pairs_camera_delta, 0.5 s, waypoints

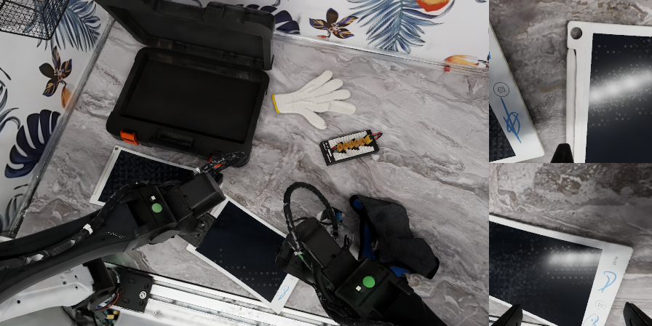R 109 199 654, -24 12 96, 87 47 16, 79. L -103 132 701, 16 23 96, 84 49 -25, 0. Camera 752, 0 -33 -94

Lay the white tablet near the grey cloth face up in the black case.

R: position x=+5 y=+20 z=-1 rotation rx=-3.1 ry=+0.0 rz=-0.5 grip=+1 | L: position x=+5 y=-17 z=+0 rotation rx=+4.3 ry=-1.5 rz=+0.7
